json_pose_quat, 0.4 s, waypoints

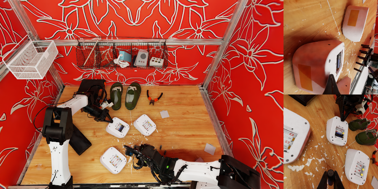R 201 -20 104, 65 57 -50, 75 -39 53, 9. L 386 144 67, -14 -70 -70, -31 -64 71, 0. Camera -110 -45 873, 67 0 -75, 0 -100 0
{"right": {"position": [0.201, -0.020, 0.104], "rotation": [0.014, -0.668, -0.553, -0.498], "gripper": 0.009}, "left": {"position": [0.386, 0.144, 0.067], "rotation": [0.390, 0.905, -0.171, -0.005], "gripper": 0.000}}

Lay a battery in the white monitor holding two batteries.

{"right": {"position": [0.254, 0.027, 0.110], "rotation": [-0.023, -0.515, -0.763, -0.390], "gripper": 0.000}, "left": {"position": [0.380, 0.151, 0.050], "rotation": [0.365, 0.915, -0.169, -0.023]}}
